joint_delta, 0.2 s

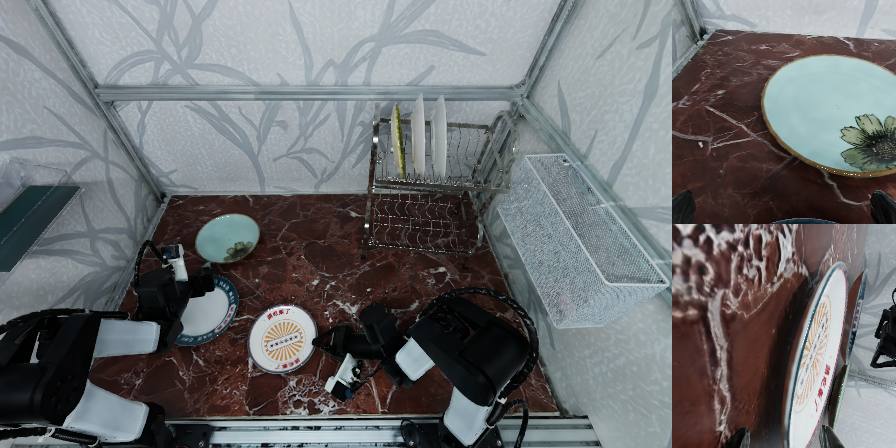R joints 38 104 17 52 -36 -112, 199 -24 27, 17 87 -46, 8 45 89, 40. L joints 2 91 21 47 -7 -3, 384 334 84, 90 14 -41, 15 -99 0, 94. Camera -49 -59 799, 64 0 -77, 0 -100 0

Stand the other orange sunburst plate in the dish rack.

R519526524514524525501
